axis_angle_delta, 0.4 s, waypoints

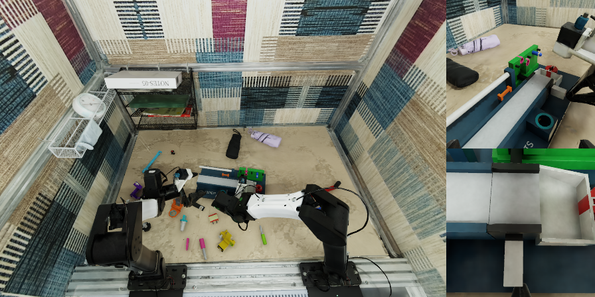R 275 -5 35, 63 -12 -77, -18 -98 0, 0. L 309 168 125, 39 -89 -22, -92 -40 -2, 89. Camera -109 69 863, 63 0 -78, -2 -100 -1

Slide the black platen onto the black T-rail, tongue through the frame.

right position: 0.6 0.2 0.0; rotation: 0.17 -0.98 -0.11 0.5
left position: 0.0 0.0 0.1; rotation: -0.70 -0.66 0.27 0.1
